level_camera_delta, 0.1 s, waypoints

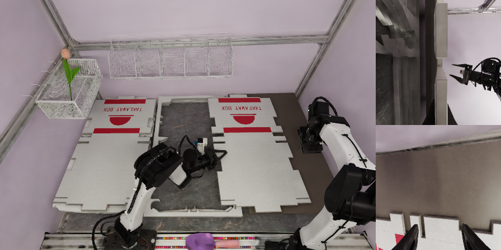R 476 739 447, 24 94 25, -3 26 -96, 56. L 138 801 445, 92 5 40, 5 -100 0, 7. Camera 876, -3 79 61, 100 3 0

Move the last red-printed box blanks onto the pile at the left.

R508467506523491516492 L499459500507501492493
